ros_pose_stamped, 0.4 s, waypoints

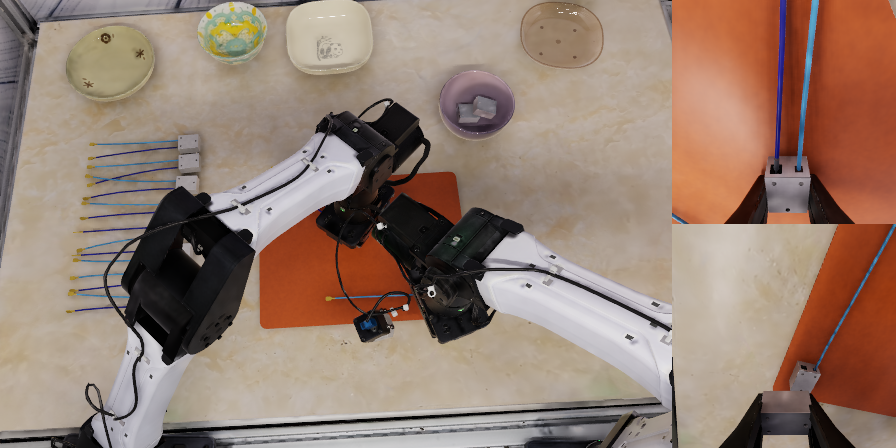R 196 -94 69, 3 -1 -100, 93 37 2, 31. L 329 17 17, -1 0 -100, 82 -57 -1, 24. Camera 6 12 853, 37 4 -93, 1 -100 -4
right_pose: {position: {x: 0.1961, y: -0.0940, z: 0.0694}, orientation: {x: 0.559, y: 0.829, z: 0.004, w: 0.015}}
right_gripper: {position: 0.0314}
left_pose: {position: {x: 0.3294, y: 0.0169, z: 0.0172}, orientation: {x: -0.885, y: -0.465, z: 0.003, w: 0.004}}
left_gripper: {position: 0.0241}

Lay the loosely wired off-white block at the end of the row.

right_pose: {position: {x: 0.2368, y: -0.1349, z: 0.0813}, orientation: {x: 0.558, y: 0.828, z: 0.031, w: 0.038}}
right_gripper: {position: 0.0000}
left_pose: {position: {x: 0.3301, y: 0.0163, z: 0.0519}, orientation: {x: -0.885, y: -0.465, z: 0.003, w: 0.004}}
left_gripper: {position: 0.0000}
